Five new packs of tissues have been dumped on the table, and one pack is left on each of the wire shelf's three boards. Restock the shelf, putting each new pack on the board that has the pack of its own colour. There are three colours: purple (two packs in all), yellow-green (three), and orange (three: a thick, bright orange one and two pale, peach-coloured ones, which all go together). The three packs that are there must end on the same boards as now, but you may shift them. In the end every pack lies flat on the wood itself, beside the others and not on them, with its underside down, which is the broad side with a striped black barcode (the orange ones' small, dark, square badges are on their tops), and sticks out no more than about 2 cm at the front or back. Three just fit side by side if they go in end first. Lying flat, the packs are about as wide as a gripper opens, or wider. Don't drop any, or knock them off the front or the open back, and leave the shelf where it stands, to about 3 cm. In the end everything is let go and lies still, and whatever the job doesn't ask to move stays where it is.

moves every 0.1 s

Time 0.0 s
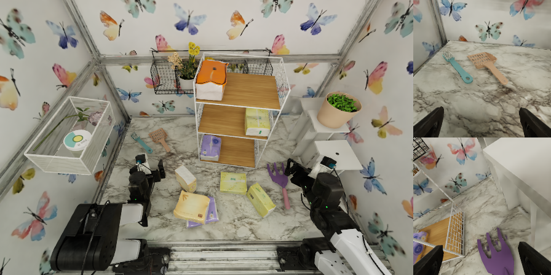C551 R593656340509533594588541477090 L434675356490527596599495512090

R491504494494496498500
R483508488488492496500
R473510481480486492500
R468507478477482490500
R464508473471478487494
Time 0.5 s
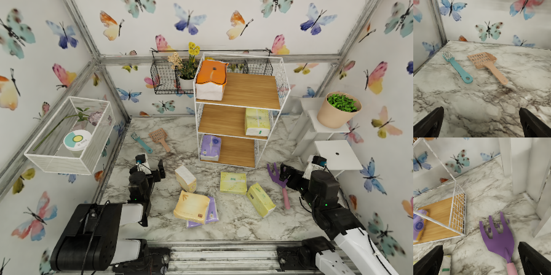C551 R584658336499549587593532483089 L434675356490527596599495512090

R462515468466475484494
R461521464461472482494
R463522462460470480500
R466519462460469480500
R468516462461468480500
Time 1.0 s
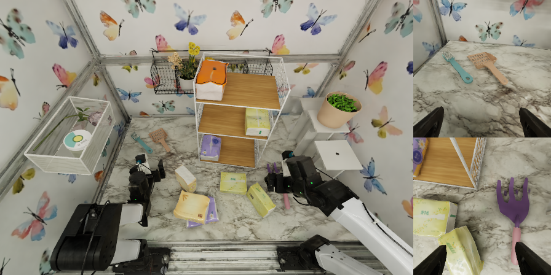C551 R567664327487585552599510510082 L434675356490527596599495512090

R471515464462468480500
R473515465462467481500
R478516468465470482500
R481515470467472483500
R491508475478480489500
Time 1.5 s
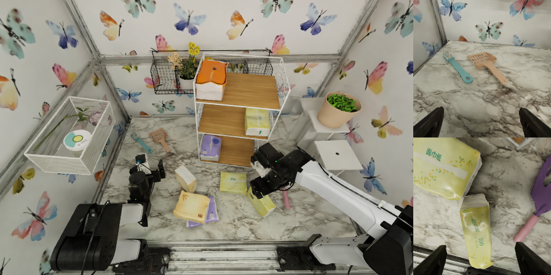C551 R555670319496600508590500543082 L434675356490527596599495512090

R499501481487488493500
R505496486493494497500
R504494490496496498500
R502494493497497499500
R501494494498498499500
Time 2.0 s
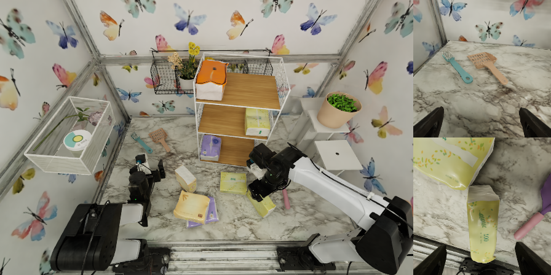C551 R555671317499600501587500549082 L434675356490527596599495512090

R501496495
R501498496
R501499497
hold
hold
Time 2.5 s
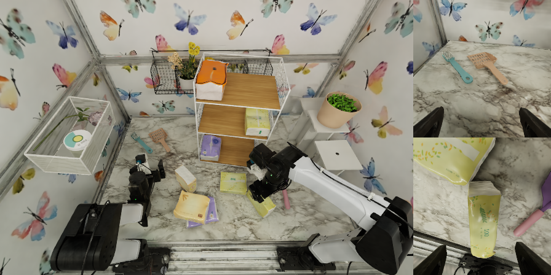C551 R556670315500600499587500550082 L434675356490527596599495512090

hold
hold
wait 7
R502515501
R504529500499502500500
R505542499
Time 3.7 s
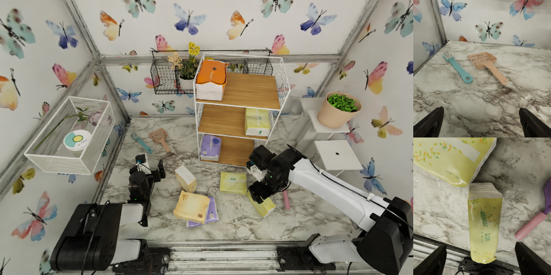C551 R556674315500600499587501550082 L434675356490527596599495512090

R505547500
R502536502
R501527504
R501517504500502500460
R503514502499502499460
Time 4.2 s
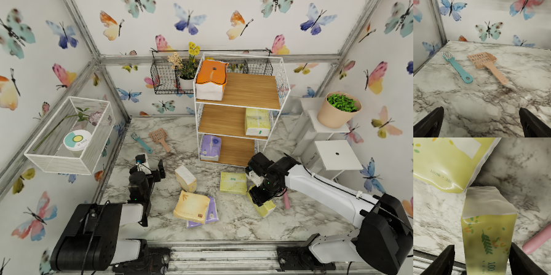C551 R556682315498600501587501550053 L434675356490527596599495512090

R505512499497501498460
R506512498497501498477
R506512497497501497483
R506512497496501497485
R506511497497501497485
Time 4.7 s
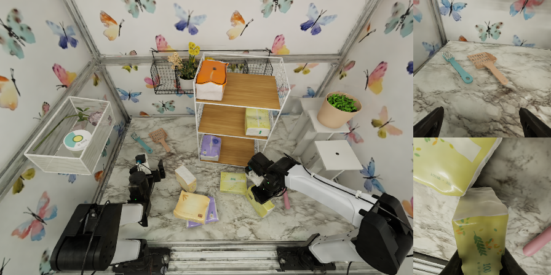C551 R556683315498600501587501550035 L434675356490527596599495512090

R505510497497501498485
R505493496497501498490
R505476496497500498490
R495461502503493503490
R485448508508485509490
